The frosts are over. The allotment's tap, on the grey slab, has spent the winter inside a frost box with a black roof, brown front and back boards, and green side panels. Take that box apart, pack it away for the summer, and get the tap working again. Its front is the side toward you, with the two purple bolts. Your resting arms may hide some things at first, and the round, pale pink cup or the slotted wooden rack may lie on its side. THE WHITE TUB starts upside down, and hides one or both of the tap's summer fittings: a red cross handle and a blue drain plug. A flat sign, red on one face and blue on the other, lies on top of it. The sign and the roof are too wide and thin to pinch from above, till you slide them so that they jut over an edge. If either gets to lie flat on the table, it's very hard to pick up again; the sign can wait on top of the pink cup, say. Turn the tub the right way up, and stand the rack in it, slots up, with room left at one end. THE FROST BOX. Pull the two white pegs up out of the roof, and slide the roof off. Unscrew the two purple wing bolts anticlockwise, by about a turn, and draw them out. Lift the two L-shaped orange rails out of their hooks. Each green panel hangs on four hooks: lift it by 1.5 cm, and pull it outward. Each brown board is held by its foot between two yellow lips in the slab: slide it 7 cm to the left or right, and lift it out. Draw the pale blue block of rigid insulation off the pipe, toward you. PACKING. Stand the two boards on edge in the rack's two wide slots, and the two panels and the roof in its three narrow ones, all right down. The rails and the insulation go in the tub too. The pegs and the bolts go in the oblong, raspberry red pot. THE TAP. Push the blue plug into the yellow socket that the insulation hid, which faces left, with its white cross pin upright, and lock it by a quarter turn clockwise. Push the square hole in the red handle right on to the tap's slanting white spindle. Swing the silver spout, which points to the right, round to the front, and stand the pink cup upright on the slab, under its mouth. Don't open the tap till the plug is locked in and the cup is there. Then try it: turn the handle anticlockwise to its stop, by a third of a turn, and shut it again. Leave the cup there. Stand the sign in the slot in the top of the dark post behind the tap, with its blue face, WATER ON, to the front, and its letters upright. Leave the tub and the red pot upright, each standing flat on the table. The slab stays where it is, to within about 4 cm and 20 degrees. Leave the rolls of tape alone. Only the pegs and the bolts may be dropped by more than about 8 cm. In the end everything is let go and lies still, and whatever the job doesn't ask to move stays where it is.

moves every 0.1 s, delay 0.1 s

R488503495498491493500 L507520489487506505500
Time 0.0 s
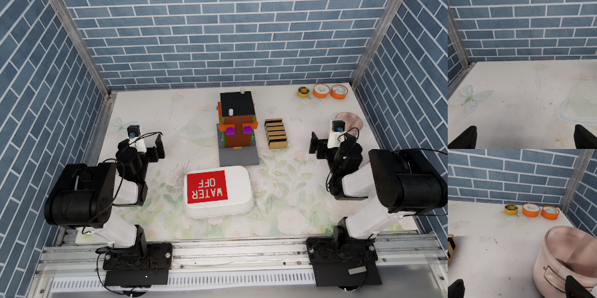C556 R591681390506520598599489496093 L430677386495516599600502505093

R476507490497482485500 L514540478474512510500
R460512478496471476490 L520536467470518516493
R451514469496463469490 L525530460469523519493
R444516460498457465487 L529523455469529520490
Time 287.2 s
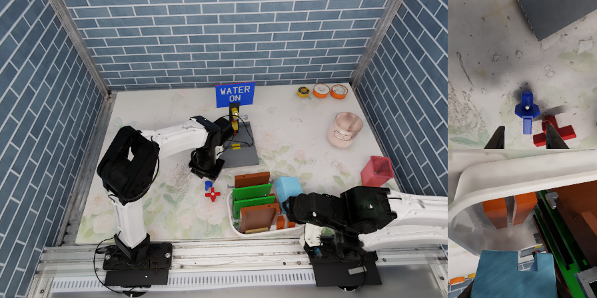C556 R550677321470580552405474485063 L484698353497600495592501461041

R503504501499500496490
R502503500499500497490
R502502499
R501501499
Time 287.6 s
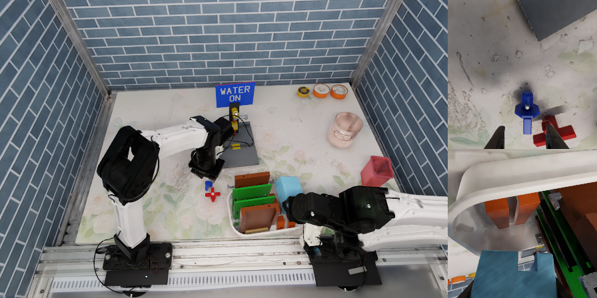C556 R550678322472581552404476485063 L484698353497600495592501461041

hold
hold
hold
R497508497496498500490 L504505502501502499500
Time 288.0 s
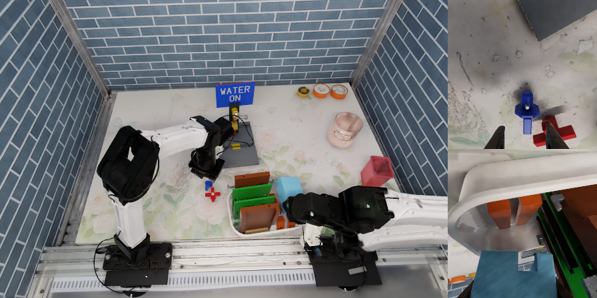C556 R550678322473581552404477485063 L484698353497600495592501461041

R493515496493497501490 L507511503502503499500
R495522497492498501490 L505518501501503499500
R497525498492498500490 L501524497
R497520499494499500490 L496524493499502501500
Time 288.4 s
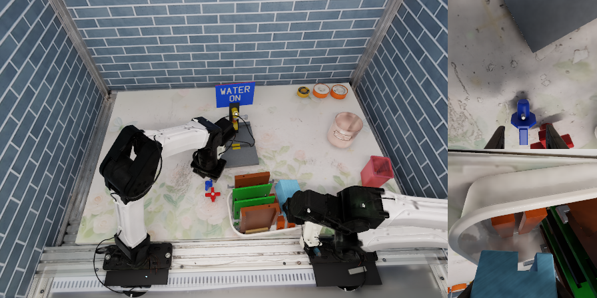C556 R551684321475585546403479487063 L486701354498600497592500461041

R497515499496499501490 L495522492498502502500
R495508499498498501490 L497514495498502502500
R496505499 L498509496
R495502500 L497506495
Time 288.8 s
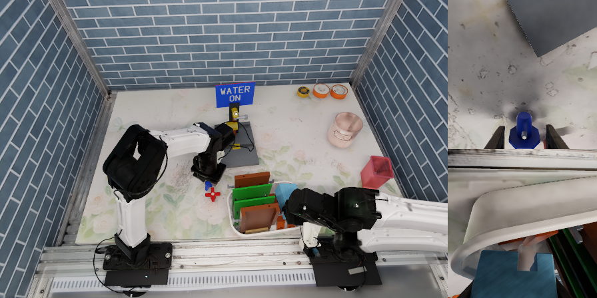C556 R551687321476587543403479487063 L485706353497600495592501461041

R496501500 L498504495
R497502500 L498504495
R498502500 L497504495
R498501500 L497503496
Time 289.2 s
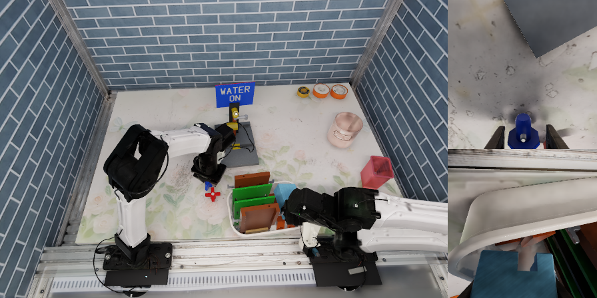C556 R550687321475587543403479487063 L485706353497600495591501460041

L498502498
hold
hold
hold
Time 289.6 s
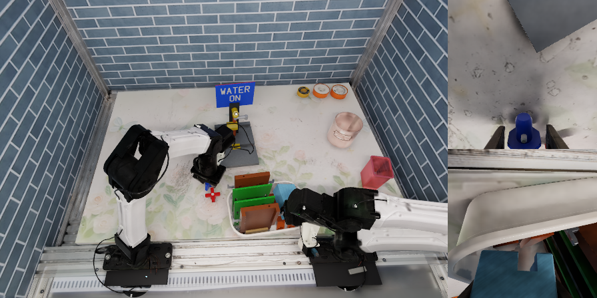C556 R550687321474587543403478486063 L485707352496600495591501459040

hold
R501500500500501500514 L500501499500500500460
R501500500500501500510 L500500499500500500460
R501500500500500500508 L500500500500500500474
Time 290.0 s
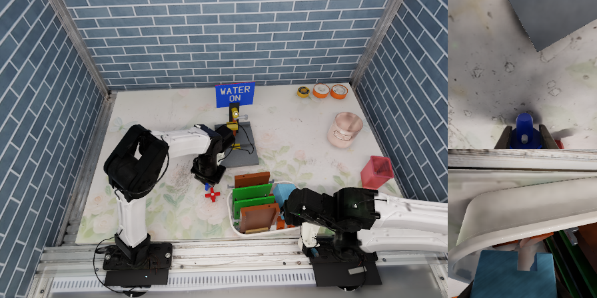C556 R550687321474587543403478486073 L485707352496600495591501459027

L500500500500500500474
L500500500500500500474
hold
R510494492498501497500
R520487485496502494500
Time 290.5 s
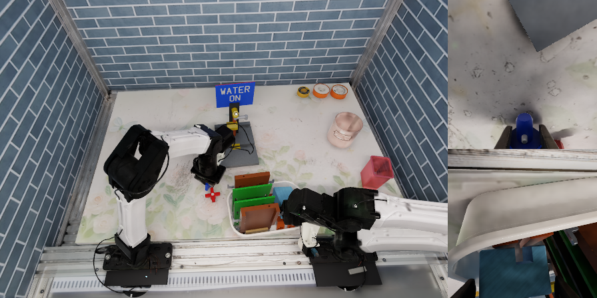C556 R550687321475587543403479487072 L485707352496600495591501459027

R515470478491501498500 L498490498499502501490
R506455474487500503500 L496480496499503501490
R499446492482510513495 L493473501500509500490
R497445508477519519495 L492467509502514498490
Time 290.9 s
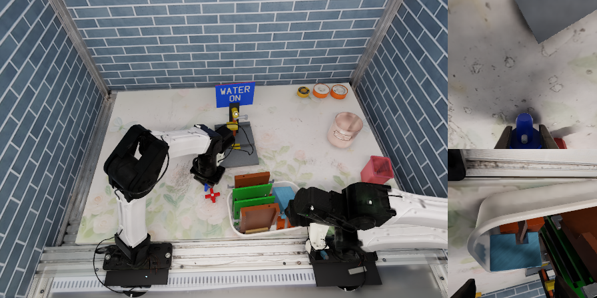C556 R551675316471589534404473490070 L483706350494599492590502456027

R496454537476529523493 L485470526504522497490
R488461551478529525495 L478477537504528497490
R477475563477525527492 L466487552503533499490
R467480572478524529494 L460494561502538500490
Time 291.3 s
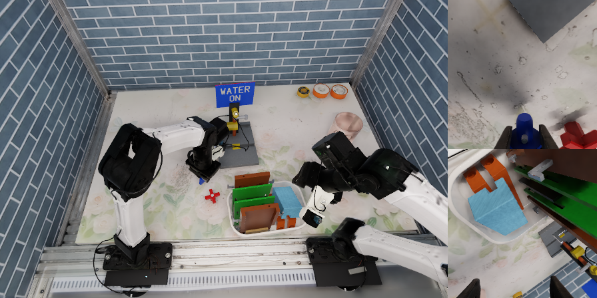C556 R554663334468590529419458542061 L478701359496600495578500437027

R461483578479523532493 L471499564503537501490
R458482582481524533495 L482501562503536501490
R458479585482526534493 L496504544503529501490
R458474587483528535495 L503507528502521500490
